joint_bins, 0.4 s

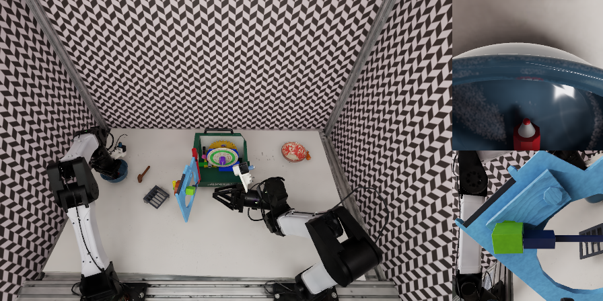R joints 26 88 27 62 -55 42, 259 -24 205, 16 99 0, 75 -11 -66, 35. L joints 17 138 119 -71 0 33, 446 439 25, -2 1 -100, -29 -96 0, 12. Camera -109 -52 870, 64 0 -77, 0 -100 0

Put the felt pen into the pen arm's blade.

128 129 128 128 128 128 98 128 125 144 103 128 129 0
